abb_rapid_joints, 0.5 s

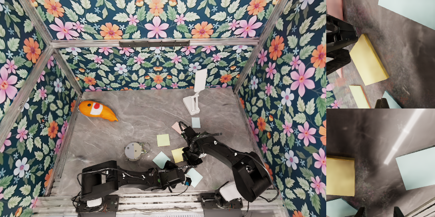R joints 31 85 49 -53 -15 97, 175 -147 60, -14 23 -96, -91 -42 3, 30. L joints -79 105 53 -5 -32 48, 166 -76 47, 61 -35 -71, -63 33 -71, 0. Camera -111 -15 988, 57 -1 -82, -2 -100 0
T_ROB_R: MoveAbsJ [31.2,85.3,48.8,-53.1,-15.4,97.4], vmax, fine, tool0;
T_ROB_R: g_MoveTo 30.0;
T_ROB_L: MoveAbsJ [-79.0,105.3,53.0,-4.9,-31.8,48.1], vmax, fine, tool0;
T_ROB_L: g_MoveTo 0.0;

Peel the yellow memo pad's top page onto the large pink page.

T_ROB_R: MoveAbsJ [32.2,89.8,51.9,-48.6,-14.4,105.6], vmax, fine, tool0;
T_ROB_R: g_MoveTo 29.6;
T_ROB_L: MoveAbsJ [-79.0,105.5,52.9,-5.3,-31.4,48.1], vmax, fine, tool0;
